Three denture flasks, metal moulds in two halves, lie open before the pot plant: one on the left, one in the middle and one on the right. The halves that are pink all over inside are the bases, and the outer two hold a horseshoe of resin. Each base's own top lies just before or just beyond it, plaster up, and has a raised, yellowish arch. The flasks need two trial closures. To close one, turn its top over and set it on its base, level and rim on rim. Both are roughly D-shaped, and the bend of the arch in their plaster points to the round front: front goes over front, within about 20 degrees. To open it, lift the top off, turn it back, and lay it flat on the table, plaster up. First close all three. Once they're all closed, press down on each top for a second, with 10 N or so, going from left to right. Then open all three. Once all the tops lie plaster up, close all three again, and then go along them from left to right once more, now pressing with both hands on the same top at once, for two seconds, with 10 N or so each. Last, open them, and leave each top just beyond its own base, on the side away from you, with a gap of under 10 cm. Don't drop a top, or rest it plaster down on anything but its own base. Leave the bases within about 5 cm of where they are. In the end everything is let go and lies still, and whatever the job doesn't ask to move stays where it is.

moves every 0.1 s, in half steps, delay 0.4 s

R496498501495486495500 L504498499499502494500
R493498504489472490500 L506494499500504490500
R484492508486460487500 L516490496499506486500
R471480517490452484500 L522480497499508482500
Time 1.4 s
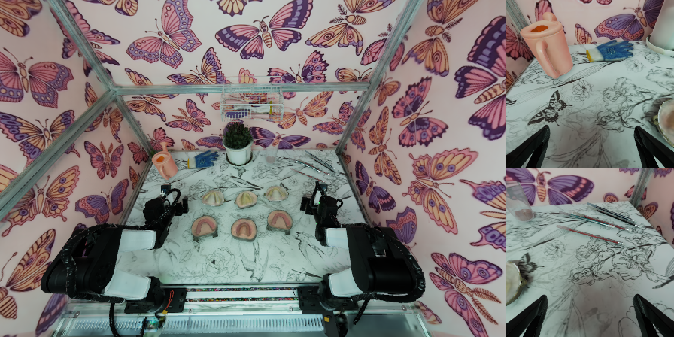C552 R573687356512545588599500487096 L410685356493539592600507504096

R458476521490446484500 L528472497501510479500
R454480516488444484500 L532470496500510477500
R453484512485444483500 L536472497498510476500
R453484510483444484500 L536470497498510476500
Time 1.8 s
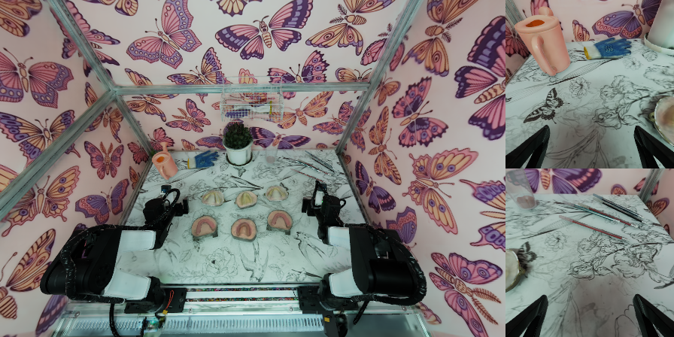C552 R573688355505551586600496497096 L411686356496541591600504502096

R449486509483442484500 L539468499500512475500
R446490507483442484500 L541466498500512475500
R446500505480442484500 L543466498500512475500
R447510501478444485500 L545462499500512475500
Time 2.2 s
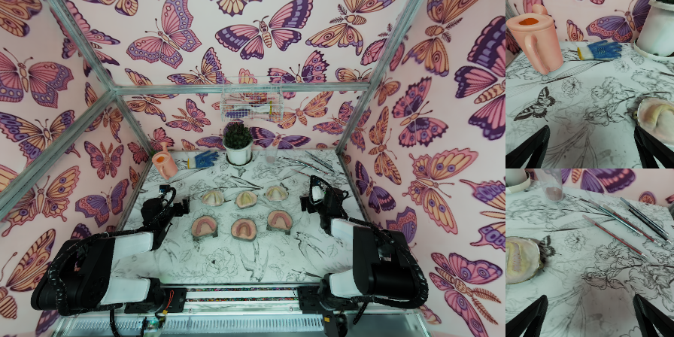C552 R567686359488557582597489522096 L414684354503542591600495500096

R446510499476444485500 L543460499500512475500
R443508496478444487500 L543460499500512475500
R441508496478442487500 L543462498500512475500
R443510494476442487500 L542462496500512475500
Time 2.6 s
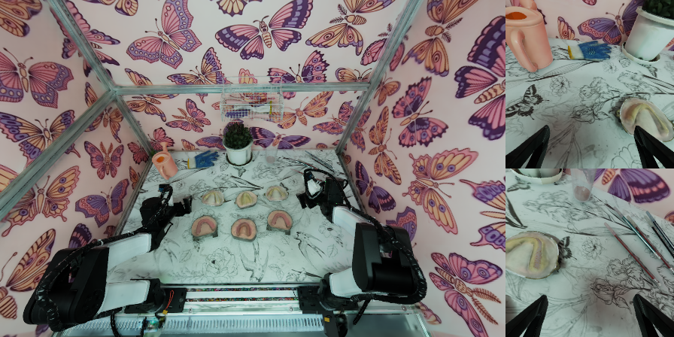C552 R562682362474563573587483546096 L419681353511543590599484496096

R445512493476442487500 L542460496500512475500
R446512489476444487500 L541458498500512475500
R449514486476444487500 L541456498500512475500
R451516484474444488500 L541458498500512475500
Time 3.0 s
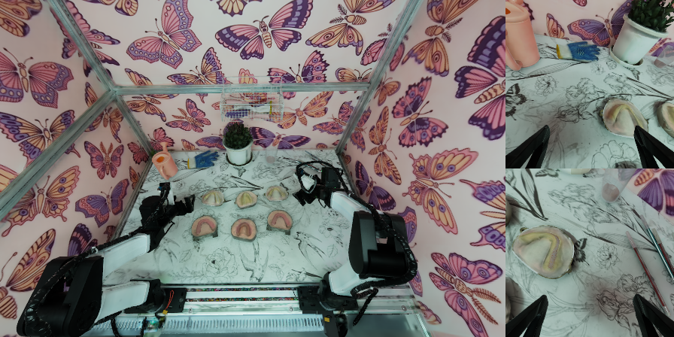C552 R556682365463571559572481567096 L424678352519542589596474492096

R452518483474444488500 L540458496500512475500
R456520480474444488500 L540460496502512475500
R459524475472444488500 L536460497502510477500
R464526472472448488500 L532462498503510479500
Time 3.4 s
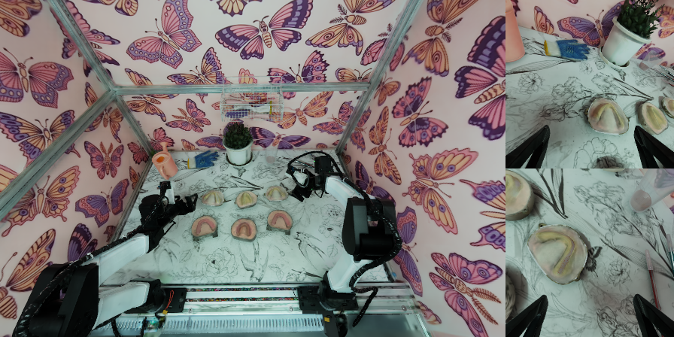C552 R549682369456579543551482584096 L429675351527541587592463489096

R476524469477460491500 L525464502504508484500
R483524465477466491500 L519466503505506488500
R490522468479468491500 L516466504506506490500
R490522478481468490500 L514466505506506490500
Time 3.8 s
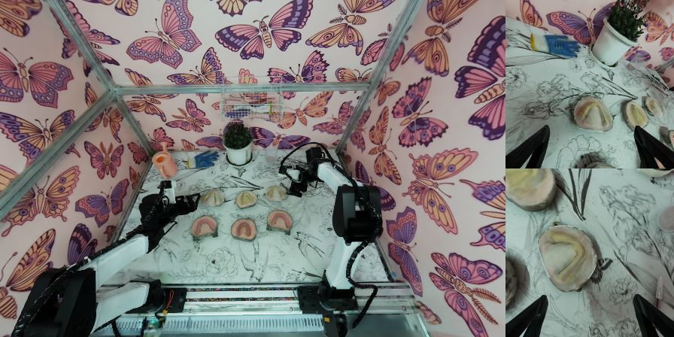C552 R543684371454585525527486595096 L433672349535540585588454486096

R492522477483474492500 L512466505506506492500
R495522472482476492500 L510466506506504492500
R497522472482476492500 L508466506506504492500
R496518476484482494500 L508468506506504492500
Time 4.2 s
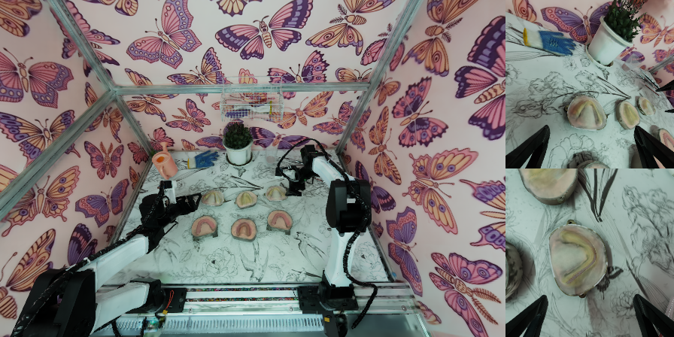C552 R541686371455588512510491599096 L435672349538539584585449485096

R496514476487486497500 L505472505507504494500
R498510474487492497500 L503486503
R497506478489494499500 L500496500
R497506480489496499500 L499498502
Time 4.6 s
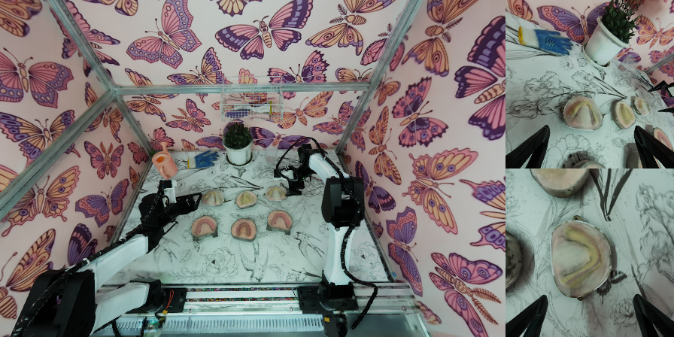C552 R540689371457590505500494600096 L436670349540537584583447484096

R496506483490496500500 L497498503
R496506484492496500500 L497498503
R497506488494498500500 L497498503
R498502492
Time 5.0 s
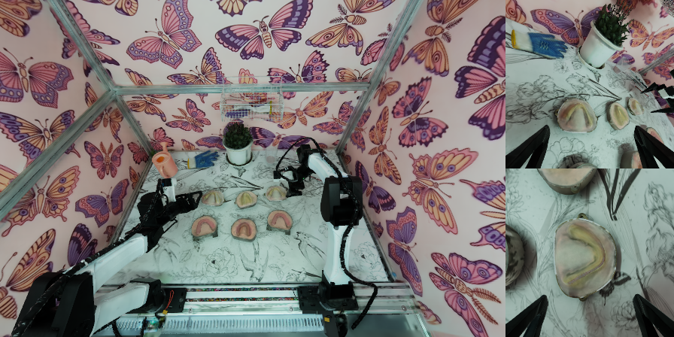C552 R540689370458591502496496600096 L438668349543535583582445481096

hold
hold
hold
hold
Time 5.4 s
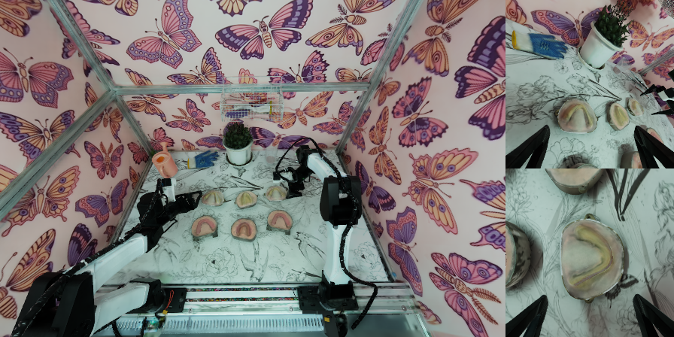C552 R540690368458591498495500600096 L437668349542535584582445481096

hold
R495518505
R490536509
R490544509
R491546504
R490540500
R488536501
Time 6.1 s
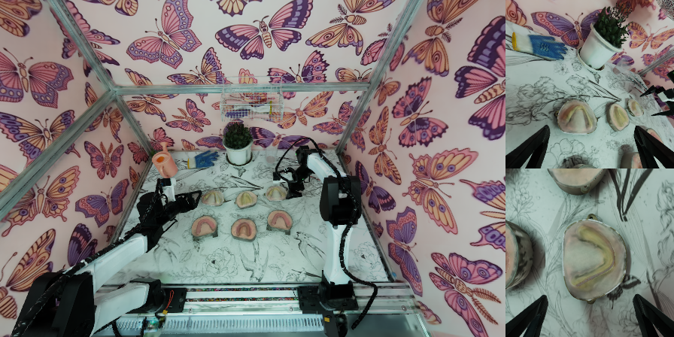C552 R540691368458591498495500600096 L437667349542534584582445481096

R480526501
R471520499
R470510497
R474506496
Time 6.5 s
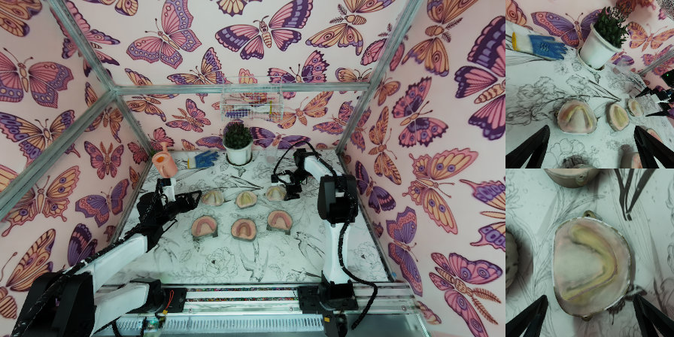C552 R538696369458591497493500600096 L437667349542534584582445481096

R481506497
R487504499
R487504499
R485504500
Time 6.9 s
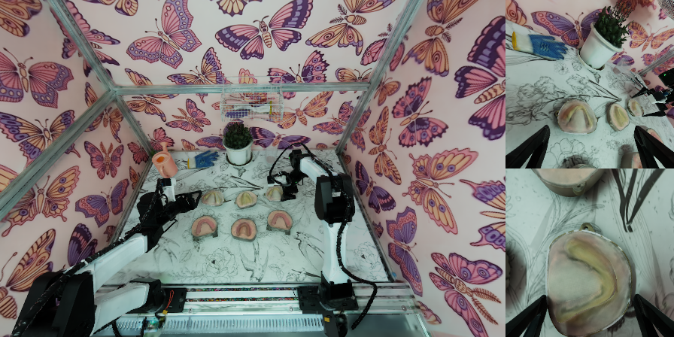C552 R534698369458591498492499600096 L437667350542534584582445481096

R482504501
R486504501
R492504502
R499504502
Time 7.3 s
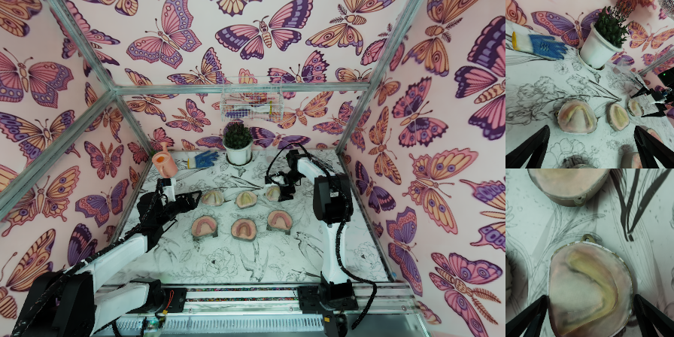C552 R531698368458591497493500600096 L437667350542534584582445481096

R503504503
R503504503
R503504503
R502504501
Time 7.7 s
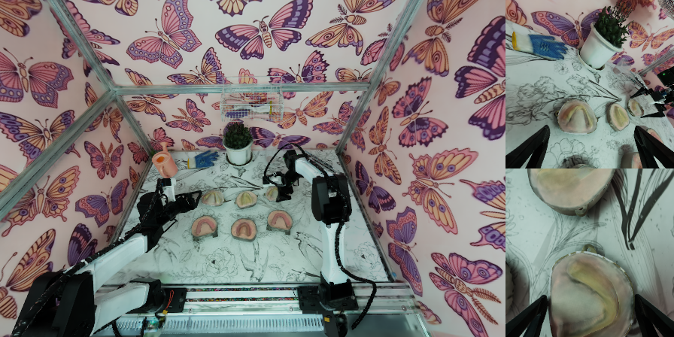C552 R529698368458591497493500600096 L437667350542534584582445481096

R502504500
R501504498
R503504497
R501502498
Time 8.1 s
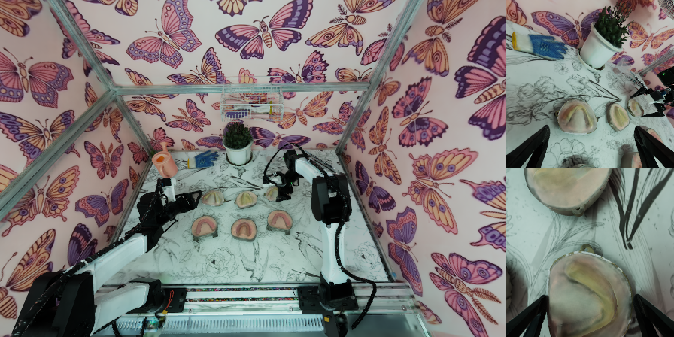C552 R529698369458591498494500600096 L437667350542534584582445481096

hold
hold
R501500498500500500465
R502498500500500500465
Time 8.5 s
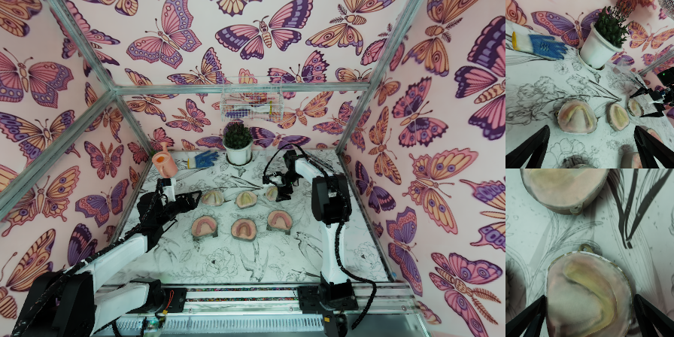C552 R529698369458591498495500600096 L437667350542534584582445481096

R500498500500500500473
R500498500500500500473
R500498500500498500473
hold
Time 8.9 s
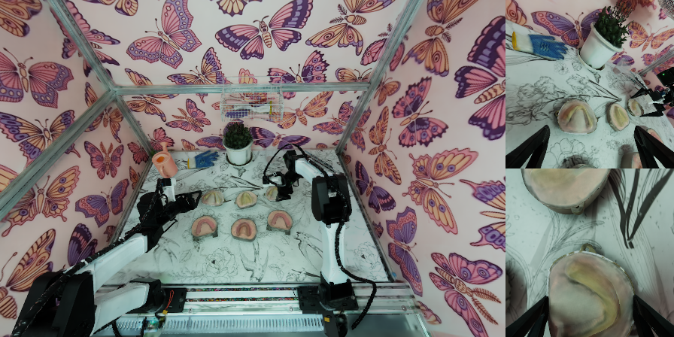C552 R529698368458591498495500600089 L437667350542534584582445481096

hold
R499470504501502504490 L510496498499502494500
R500440510504504507490 L517494496498506490500
R498420507494512518490 L528490495496508484500
R492400508489518530490 L535484493497510480500
R487390507483526539490 L547476490498512476500
R481390499476528545490 L557468490499514473500
R473394490471528549490 L565464488499514471500
R466394486469528551490 L565462490499514469500
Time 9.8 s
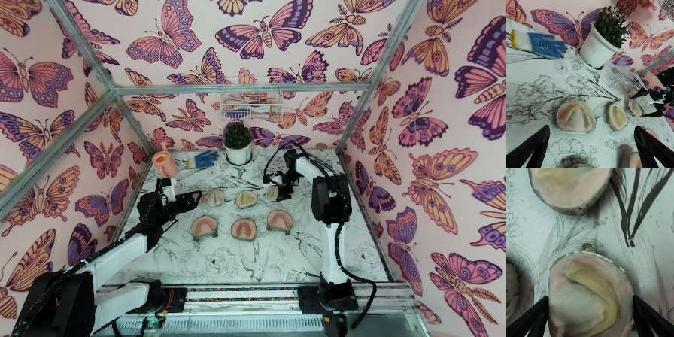C552 R530696368458591496497503600089 L438667349543534583580443482096

R463398483468528553490 L567458489499514469500
R463402483466530554490 L565456490498512468500
R463400485466530554490 L567458489498512468500
R462394487469532555490 L565460490498512468500
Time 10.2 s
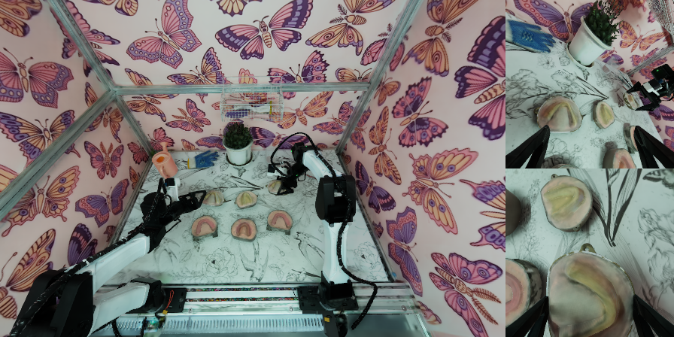C552 R530684369446584495509512599089 L445665348551531580573435479096

R460388487470532555490 L564460490498512468500
R460384487473532556490 L564458490499510469500
R459378484475532556490 L564454490499510469500
R457366486479532557490 L564454492499510469500
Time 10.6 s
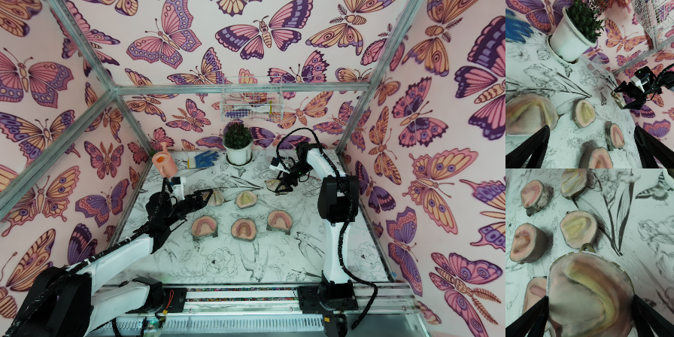C552 R528678366432572490520531593089 L454661346559525577563426476096

R453360487484532558490 L560456493498508468500
R452360489486532557490 L560458493498508468500
R452368489484532558490 L560458493498508468500
R453370493486530559490 L560454493500508467500
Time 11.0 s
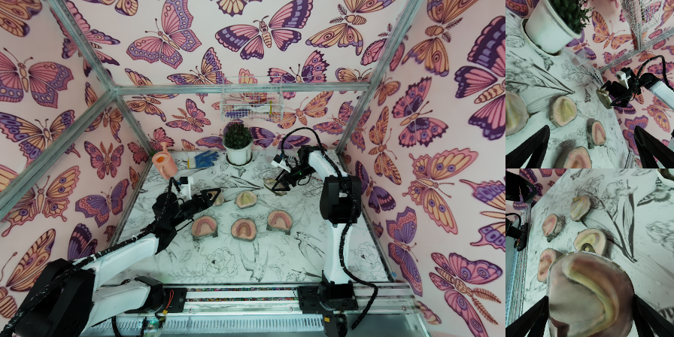C552 R525674363420559490528552581089 L464657344567519572551418474096

R453372495488528559490 L560454493500508467500
R450372496490526560490 L560454493500508467500
R450368498494524559490 L558456494500508467500
R452364498498522558490 L558454494500508467500
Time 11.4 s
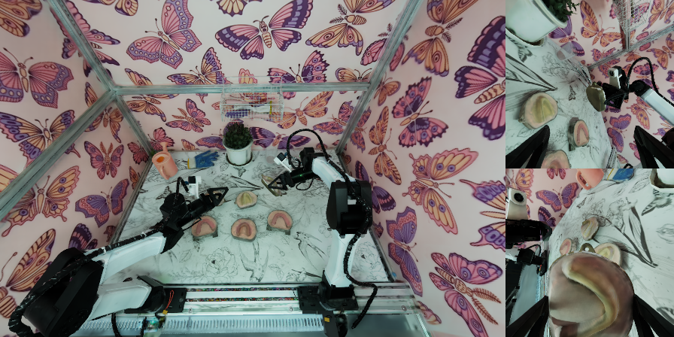C552 R520666359410544501534570562089 L475654343573511568537411474096

R453360493501522560490 L558456492500508467500
R455356486501522560490 L556458492499508469500
R463362485511514551490 L538466495500506475500
R472366488518510541490 L520472497499502482500
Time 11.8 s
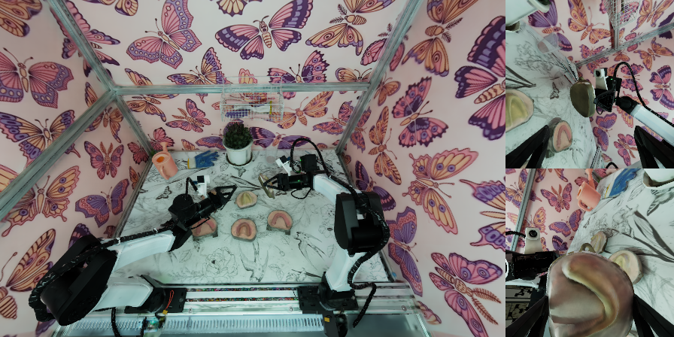C552 R516664357406531512533583544089 L483651342577503564526407474096

R475366490520514538490 L519476495499502482500
R480370495523516535490 L529478493499504482500
R482378494523518533490 L537482493499508482500
R489388497529514526490 L525484494499506486500
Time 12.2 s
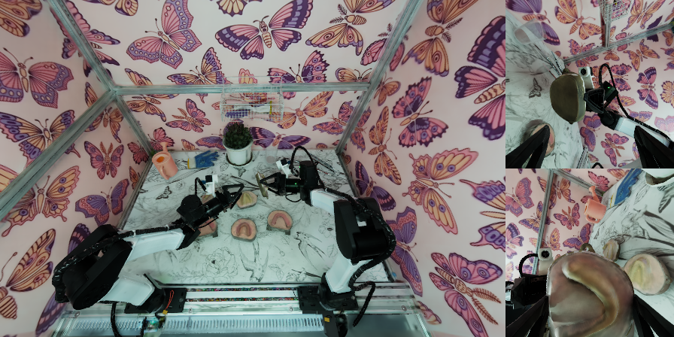C552 R511661356404518520523593528089 L491648342579496561515405474096

R491392498529514526490 L519482495500504485500
R493392498529516526490 L519482493501504487500
R492396494527518526490 L525486494501504487500
R494398493531514523490 L519488493500504490500
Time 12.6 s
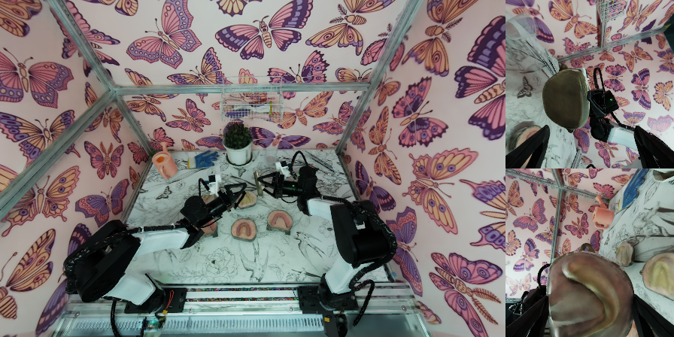C552 R508657354404510527515597517089 L495647342579491560509404474096

R497396497533512523490 L519488493500502492500
R502394500534514522490 L519488493499502494500
R501398498534512520490 L521490493499502494500
R500402494535508516490 L515496494
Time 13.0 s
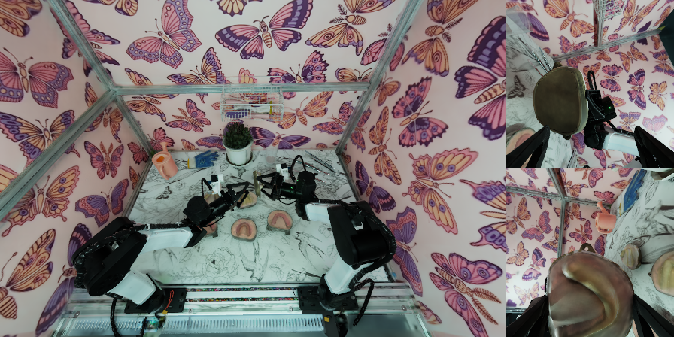C552 R506656354406506533510599510089 L497646342580488559505404474096

R500400494539506515490 L509502496
R503398495542504512490 L507500496
R502400493542504512490 L507498494
R502402491542502512490 L507496494
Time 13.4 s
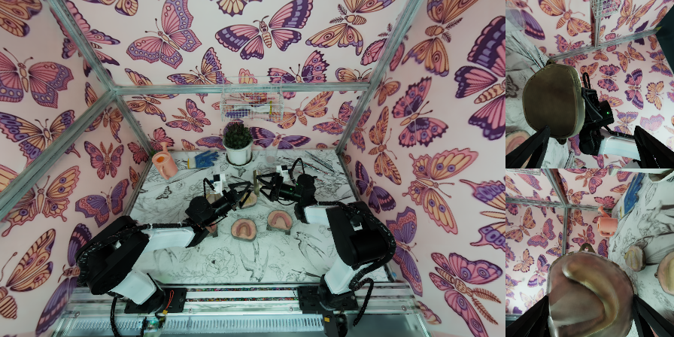C552 R506656354407503537506600506089 L499644342580486559503404473096

R500408494540502511490 L505498495
R501428496533502510490 L503498497
R500452500524502506490
R500470502516502504490
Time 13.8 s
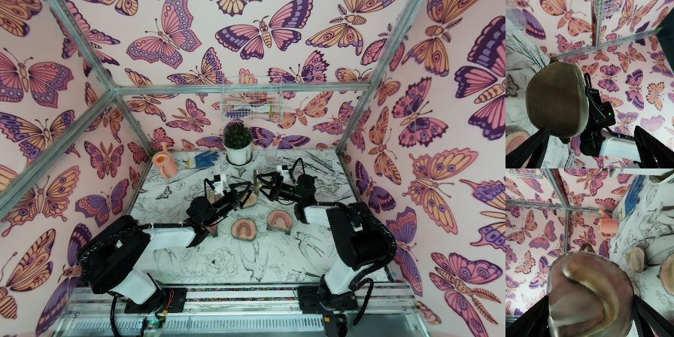C552 R506653354408502539505600507089 L499645342580486559502403474096

R501478504511502503490
R501484504509502502490
R499488504
R499494504
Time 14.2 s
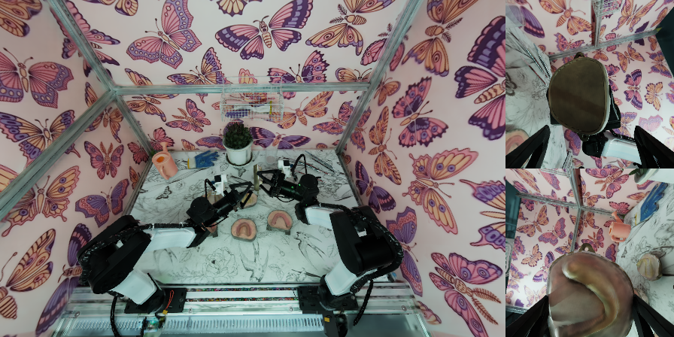C552 R506646353408494539502598519089 L500644341580486559501403475096

hold
hold
R500504500
R500504500
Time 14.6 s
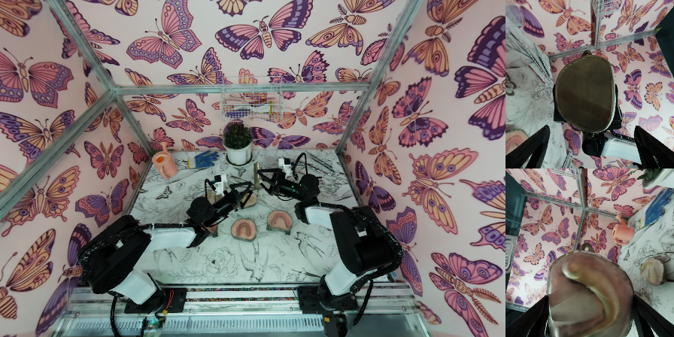C552 R506643353408491539501597523089 L500644341580486559501403475096

R500504500
R500504500
R500504500
R500504500
R500504500
R500504500
R500504500
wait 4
L511504501
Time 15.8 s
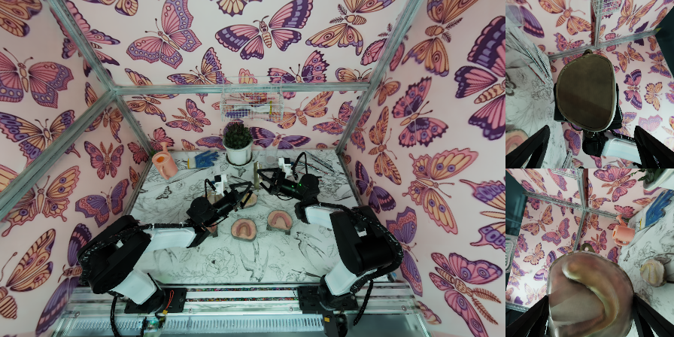C552 R506643354408491539501597524089 L500644341580485559501403475096

L522508505
L525506510
L522502515
L509498527
L500498533
L495506528
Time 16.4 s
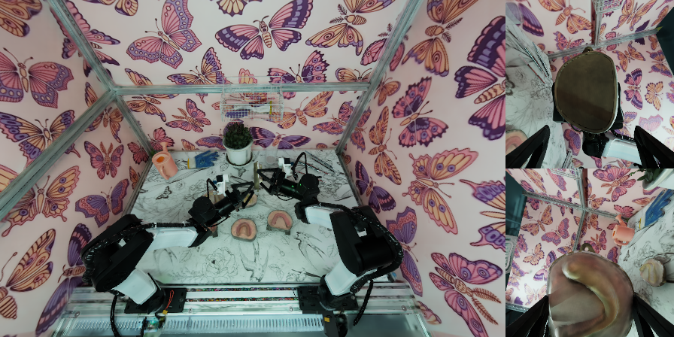C552 R506643354408491539501597523089 L502645341580486558501403475096

L490506527
L492506525
L494506524
L497508519
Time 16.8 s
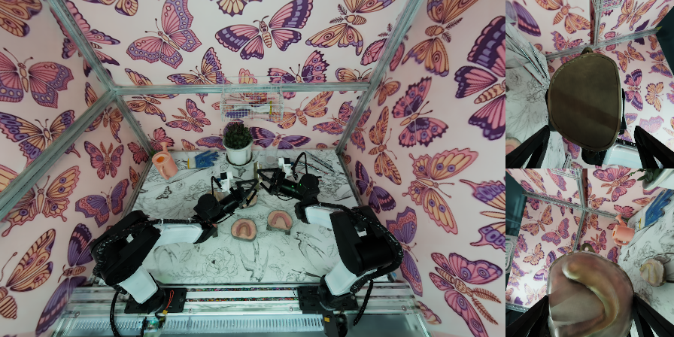C552 R506643354408491539501597523089 L505644345580484558500403474096

L496510517
L498510517
L497510519
L496510516
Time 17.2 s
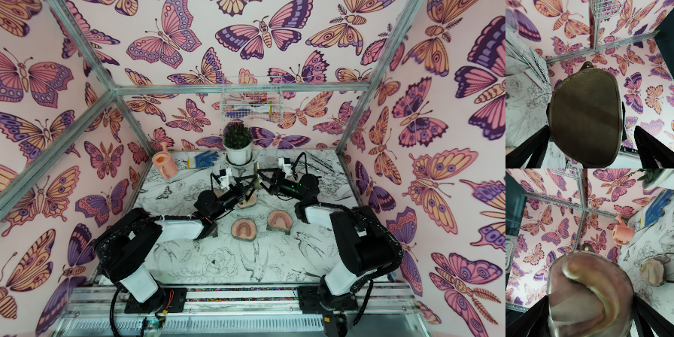C552 R506643354408491539501597523089 L504643348579483559500404473096

L497512511
L497512505
L497512505
L497512505
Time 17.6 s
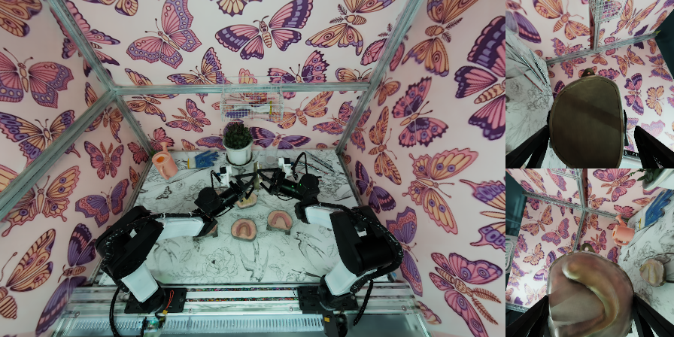C552 R506643354408491539501597523089 L504643351579484559500404473096

L497512505
L497510503
L498506500
hold
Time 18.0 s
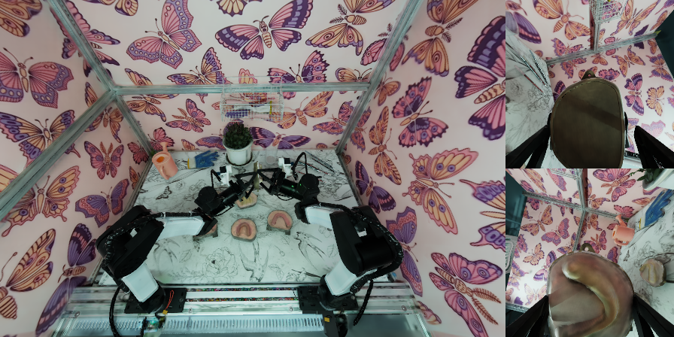C552 R506643354408491539501597523089 L504643351579484559500404473096

hold
hold
hold
L500500500500498500465
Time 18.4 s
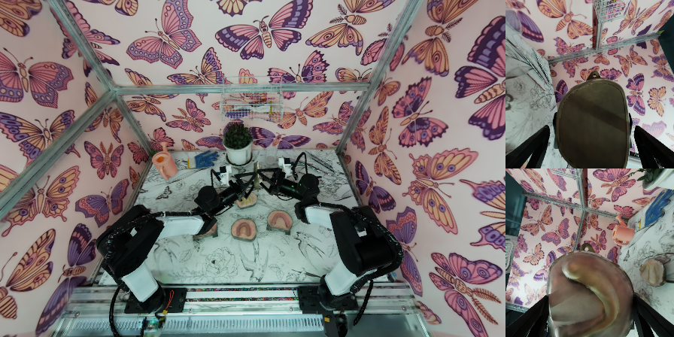C552 R506643354408491539501597523089 L504644352580486558501403475096

L500500500500498500465
L500502500500498500479
L500500500500498500479
L500500500500498500479
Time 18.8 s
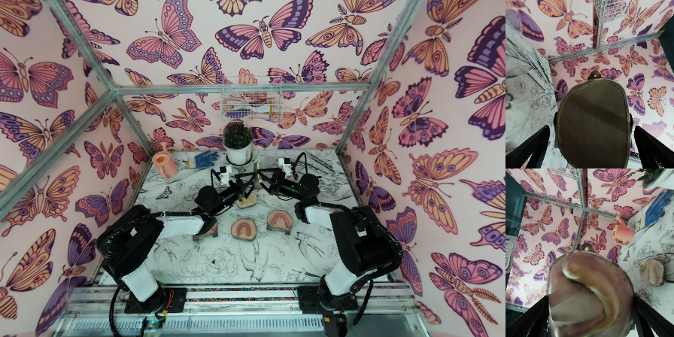C552 R506643354408491539501597523089 L504644352580486558501403475089

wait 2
R502500500500500500514
R504500501500500500508
R507500502500500500507 L484500502503502503490
R511502501 L469498500505504505490
R513502501 L464502495514514513490
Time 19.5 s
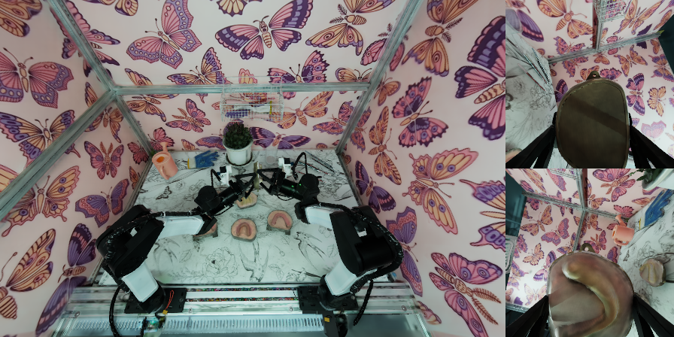C552 R506643354408492539501597523089 L504644352580485558501403475082

R515502500 L459504494522520523490
R519500501 L463510493528522530490
R521504503 L470512487533526531490
R519522503489498499500 L492486469544536526490
